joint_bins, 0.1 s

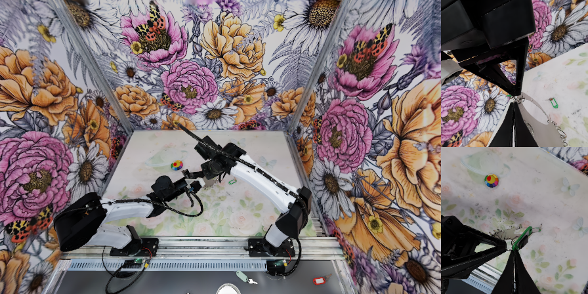R joints 50 91 96 -70 10 18, 254 -43 249, 41 21 -89, 49 -87 3, 2. L joints -48 80 26 58 8 45, 253 -12 232, 56 -82 7, -55 -43 -71, 2. Camera -149 -83 875, 65 1 -76, 0 -100 0

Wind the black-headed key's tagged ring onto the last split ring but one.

128 128 128 128 128 127 0 129 129 128 129 129 128 0
